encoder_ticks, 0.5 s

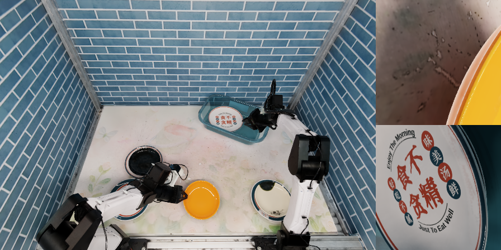R joints -2 126 102 -33 -31 47, 545 -249 101, 48 49 -72, -46 -56 -69, 16. L joints -36 76 27 -5 30 -30, 184 64 50, 11 -70 -70, -33 -69 64, 4. Camera -121 60 890, 63 -1 -77, -1 -100 1
2020,3481,3209,1672,1693,2584,16,1635,2911,2355,1993,2389,1703,4

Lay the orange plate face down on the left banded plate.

2044,3371,3157,1660,1697,2516,25,1693,2866,2348,2084,2354,1818,0
